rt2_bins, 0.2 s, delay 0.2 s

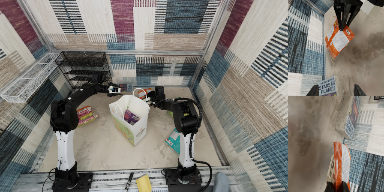R 534 -120 105, 70 52 -49, 42 26 87, 11. L 523 75 185, 27 -86 -44, -73 12 -68, 45. Camera -109 -69 807, 68 -3 -73, -4 -100 1

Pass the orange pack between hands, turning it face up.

0 128 127 140 151 162 130 232 123 124 139 117 169 135 130
